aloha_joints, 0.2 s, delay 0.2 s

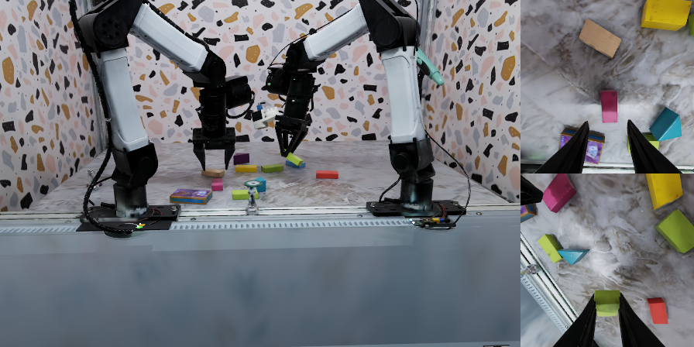R joints 43 103 77 -61 -14 -19, 221 -47 87, -12 21 -97, 87 -45 -21, 28. L joints -49 79 47 -49 -12 -53, 188 138 64, 26 2 -97, 6 -100 0, 50. Camera -866 68 347, 96 -4 -28, -4 -100 0
[-0.864, 1.384, 0.825, -0.849, -0.215, -0.922, 0.53, 0.751, 1.797, 1.337, -1.062, -0.249, -0.327, 0.30]

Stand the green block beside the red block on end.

[-0.864, 1.383, 0.825, -0.849, -0.215, -0.922, 0.53, 0.654, 1.645, 1.116, -0.818, -0.522, -0.625, 0.00]
